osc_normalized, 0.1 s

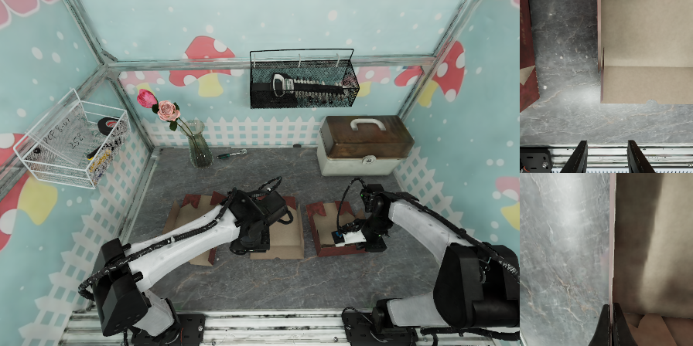R 216 -289 61, -11 7 -99, 99 7 -10, 1. L 191 64 145, 10 -1 -99, 1 -100 1, 34. Camera -52 41 797, 62 0 -78, -1 -100 0

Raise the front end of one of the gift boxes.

[0.004, 0.027, 0.001, 0.000, 0.000, 0.000, 1.00, 0.006, 0.090, 0.001, 0.003, -0.021, -0.004, 0.07]
